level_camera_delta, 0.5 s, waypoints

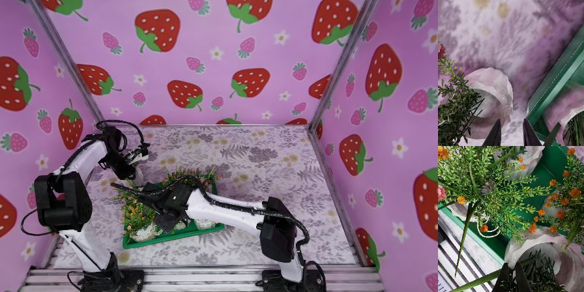R -175 735 293, -30 93 21, 57 -1 83, 8. L -368 782 492, 14 99 10, 67 -2 -74, 25. Camera 887, 0 77 64, 100 0 0

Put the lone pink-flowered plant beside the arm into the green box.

R503544498502499504492 L500521508503500500501
